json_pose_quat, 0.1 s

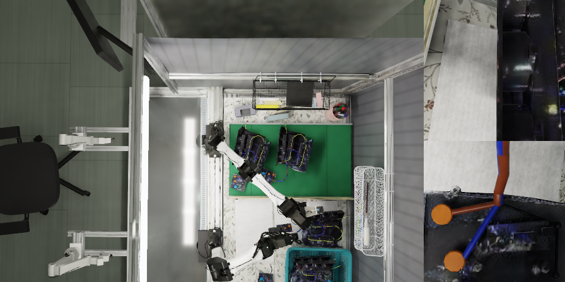R 358 -199 138, 48 5 -87, 18 -98 4, 43. L 503 -83 188, 71 -16 -69, 9 -95 31, 3. Camera 19 247 1993, -2 3 -100, 100 0 -2
{"right": {"position": [0.358, -0.199, 0.138], "rotation": [0.001, -0.964, -0.092, -0.250], "gripper": 0.043}, "left": {"position": [0.503, -0.083, 0.188], "rotation": [0.128, 0.913, 0.101, 0.374], "gripper": 0.003}}

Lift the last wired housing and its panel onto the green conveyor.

{"right": {"gripper": 0.000}, "left": {"position": [0.503, -0.083, 0.183], "rotation": [0.124, 0.915, 0.100, 0.371], "gripper": 0.000}}
